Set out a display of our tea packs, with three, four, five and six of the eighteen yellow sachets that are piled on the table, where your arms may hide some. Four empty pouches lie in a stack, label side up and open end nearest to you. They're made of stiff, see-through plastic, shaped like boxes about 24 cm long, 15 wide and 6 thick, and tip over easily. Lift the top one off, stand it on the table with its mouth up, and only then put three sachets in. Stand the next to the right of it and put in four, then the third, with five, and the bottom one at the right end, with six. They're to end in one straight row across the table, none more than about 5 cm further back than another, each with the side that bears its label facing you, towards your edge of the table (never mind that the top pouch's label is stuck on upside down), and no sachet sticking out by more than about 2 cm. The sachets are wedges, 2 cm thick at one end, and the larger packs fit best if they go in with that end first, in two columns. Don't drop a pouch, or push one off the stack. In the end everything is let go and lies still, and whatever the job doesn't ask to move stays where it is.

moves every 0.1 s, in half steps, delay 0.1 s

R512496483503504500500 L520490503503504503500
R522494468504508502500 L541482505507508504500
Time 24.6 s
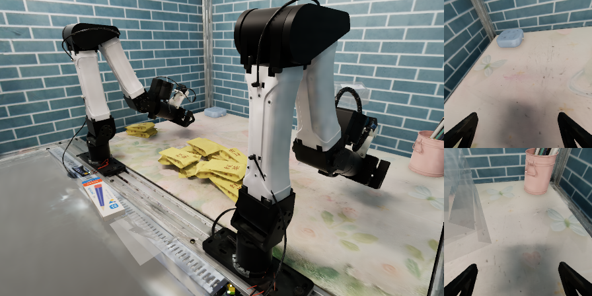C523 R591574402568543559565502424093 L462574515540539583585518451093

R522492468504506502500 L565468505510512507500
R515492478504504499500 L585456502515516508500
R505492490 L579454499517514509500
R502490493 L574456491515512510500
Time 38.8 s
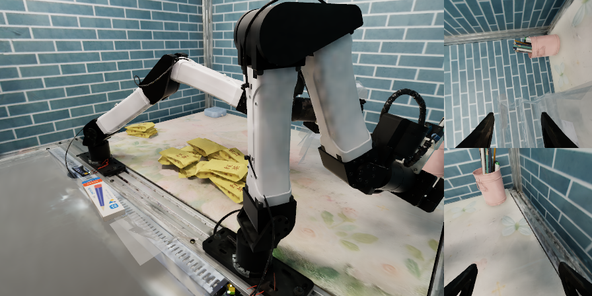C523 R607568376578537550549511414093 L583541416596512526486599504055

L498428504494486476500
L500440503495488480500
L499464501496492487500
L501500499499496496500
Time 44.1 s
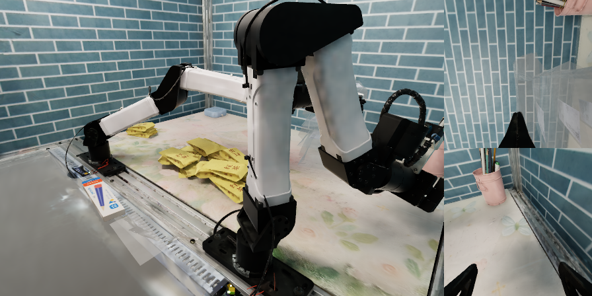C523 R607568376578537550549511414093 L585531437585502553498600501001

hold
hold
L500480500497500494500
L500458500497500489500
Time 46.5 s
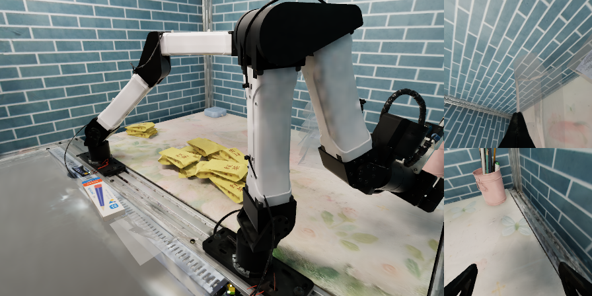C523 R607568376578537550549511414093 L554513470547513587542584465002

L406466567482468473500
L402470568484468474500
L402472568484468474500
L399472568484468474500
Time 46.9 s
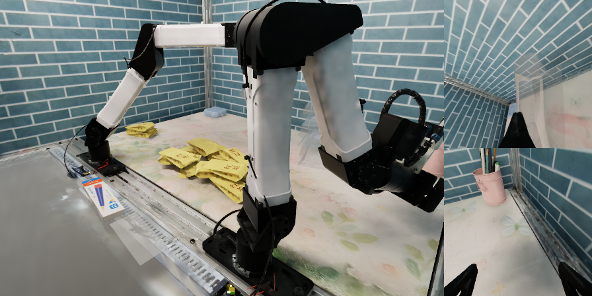C523 R607568376578537550549511414093 L542512481535518592557574464002

L399474565484468474500
L395476564484468474500
L418474544489474480500
L417476543491476481500
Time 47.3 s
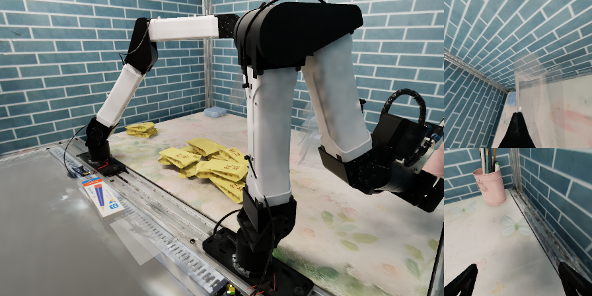C523 R607568376578537550549511414093 L532512489525522594568565466002

L414476543491476481500
L402474551489472477500
L418468542492478480500
L415468539491478479500
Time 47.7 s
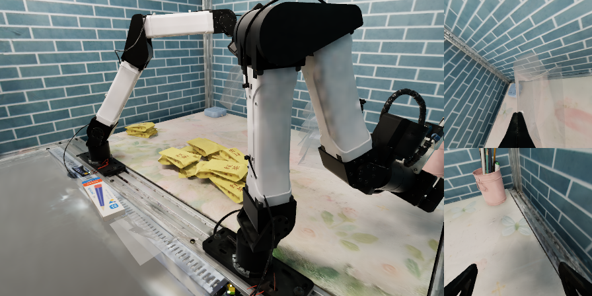C523 R607568376578537550549511414093 L522512496516526595576558471002

L414474537489478480500
L405478543486476480500
L420478535491480484500
L416478533491480484500
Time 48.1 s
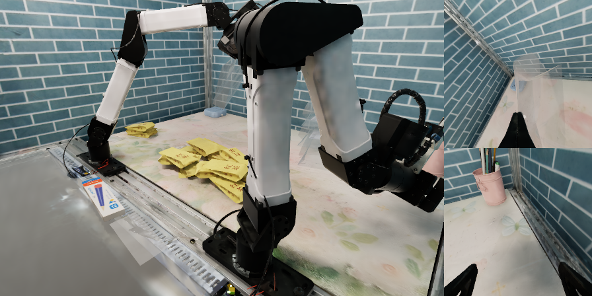C523 R607568376578537550549511414093 L511510504508531595586547478002

L413480530489480483500
L407480536486478480500
L397478542485472478500
L393480541485470476500
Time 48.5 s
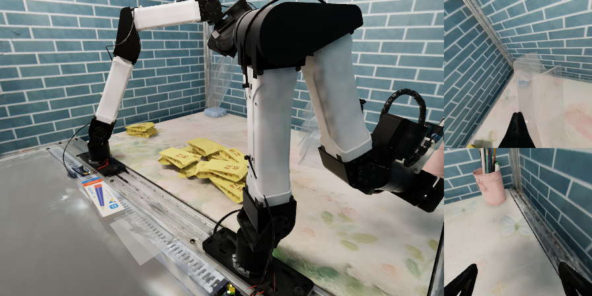C523 R607568376578537550549511414093 L500510510501537593592537484002

L401482533485474478500
L402482530487472477500
L399484530487470477500
L407486524486472480500
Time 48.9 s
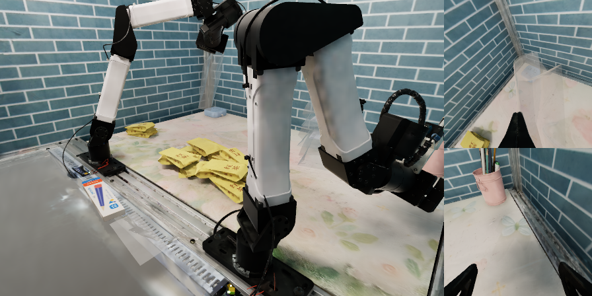C523 R607568376578537550549511414093 L488511517492544589597526496002

L407492524486470480500
L407492524487470477500
L417490517489474480500
L415492520489470480500
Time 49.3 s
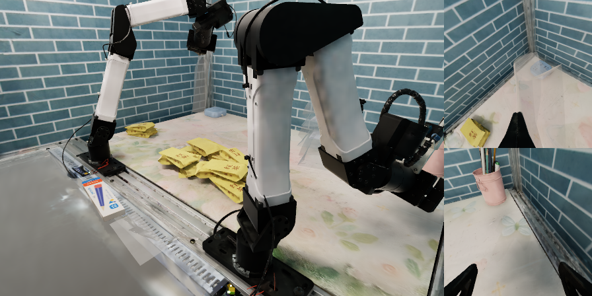C523 R607568376578537550549511414093 L477513523483553583598516510002

L413500522486466480500
L426502518488472484500
L423510520486468485500
L427524522485466487500
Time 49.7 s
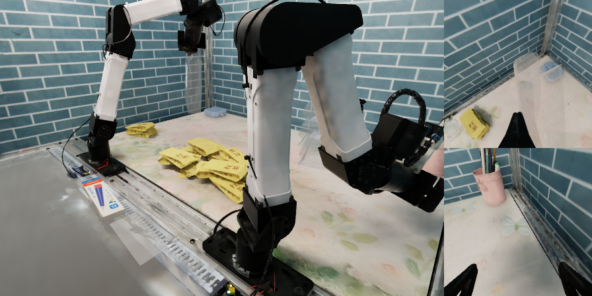C523 R607568376578537550549511414093 L467514527477559578597508523002

L439522517486472491500
L436532522483468491500
L434542521482466492500
L444534517485472492500
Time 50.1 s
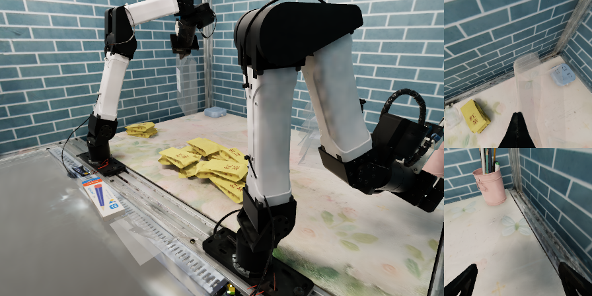C523 R607568376578537550549511414093 L458519532470567568592501540002

L437538518483468494500
L436540517482466492500
L444536514485470495500
L437542512483468494500
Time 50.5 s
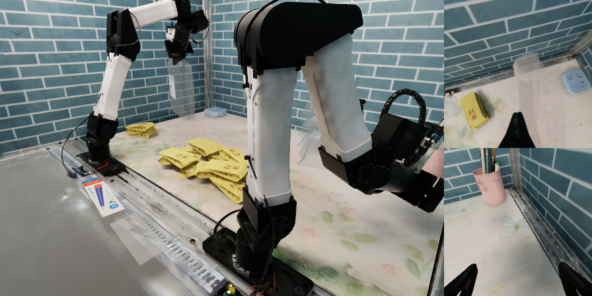C523 R607568376578537550549511414093 L450525536464572559585499553002

L442540508483470494500
L447534506485472495500
L450534506484474498500
L459528500487480498500
